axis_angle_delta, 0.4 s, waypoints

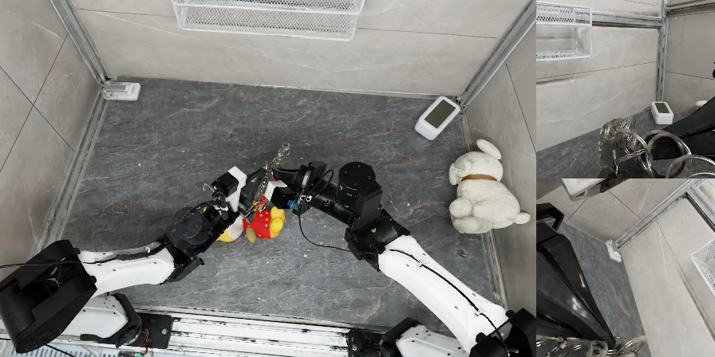R 300 -8 280, 48 86 -17, 66 -22 72, 1. L 301 24 259, 77 -61 16, -62 -79 -3, 2. Camera -47 -12 924, 46 2 -89, 8 -100 1

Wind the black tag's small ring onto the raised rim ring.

right position: -0.4 -1.1 -0.2; rotation: 0.10 0.99 0.03 0.8; gripper: 0.0
left position: 0.2 0.1 -0.2; rotation: 0.54 0.70 0.46 0.7; gripper: 0.0
